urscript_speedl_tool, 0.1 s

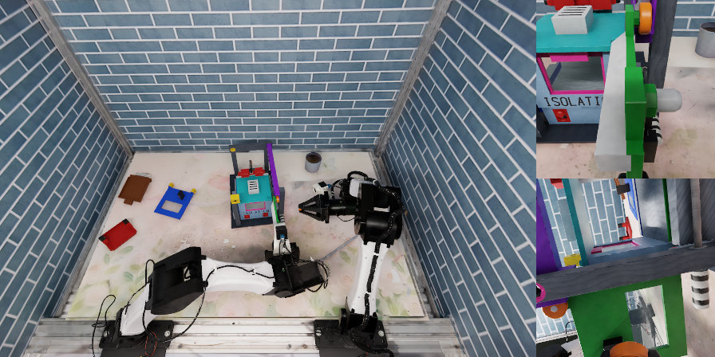R 108 766 483, -99 14 7, 13 98 -14, 21. L 21 763 378, -11 25 96, 99 1 12, 6. Camera 875, -1 78 63, 100 2 0

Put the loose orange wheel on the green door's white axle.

speedl(in_tool([0.000, 0.000, 0.000, 0.00, 0.00, 0.00]), a=5) # right
rq_move(255) # right
speedl(in_tool([0.003, 0.001, 0.009, 0.00, 0.00, 0.00]), a=5) # left
rq_move(255) # left
